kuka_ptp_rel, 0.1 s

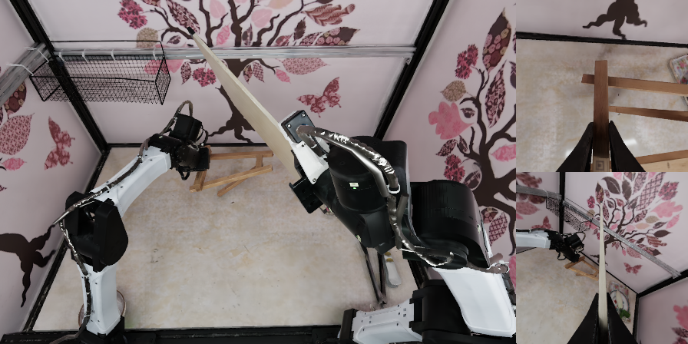R joints 68 74 124 -74 44 -7, 195 -131 536, 89 35 -29, 44 -81 39, 8. L joints -22 118 108 -47 -2 -20, 491 111 182, 53 -16 -83, -6 -99 14, 20. Camera -126 -52 873, 64 -2 -77, -3 -100 1

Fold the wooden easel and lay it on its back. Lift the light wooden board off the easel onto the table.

R: PTP_REL {A1 -0.95, A2 -0.78, A3 -1.37, A4 1.17, A5 -0.99, A6 -1.74}
R: GRIP(0.0)
L: PTP_REL {A1 -1.10, A2 0.91, A3 0.01, A4 0.42, A5 -0.75, A6 -0.74}
L: GRIP(0.0)
